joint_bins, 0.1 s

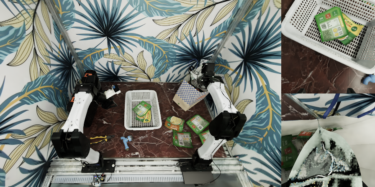R joints -5 104 104 -42 12 -46, 505 -384 281, 69 -27 -67, 33 -71 62, 62. L joints 1 88 88 -72 33 58, 327 219 249, 27 -53 -80, -89 -46 1, 51. Camera -103 64 880, 62 -2 -78, -1 -100 2

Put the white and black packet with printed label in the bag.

128 126 129 125 128 127 189 128 128 128 128 128 128 143
